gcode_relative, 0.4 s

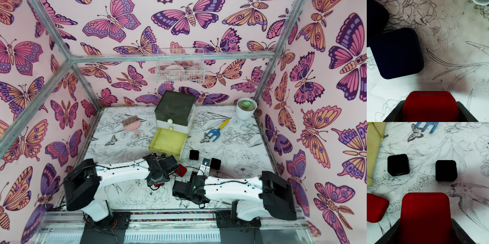R 167 -149 110, 69 -22 -69, -31 -95 -1, 55. L 183 79 45, 23 10 -97, 25 -97 -4, 55. Camera -126 -66 895, 63 1 -78, -1 -100 -2

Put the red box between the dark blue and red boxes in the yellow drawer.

T1 G91 G1 X23.9 Y19.8 Z2.7 A0.6 B-0.1 C0.0 S51.2
T2 G91 G1 X25.3 Y16.3 Z44.5 A-2.1 B-0.9 C-5.9 S51.0
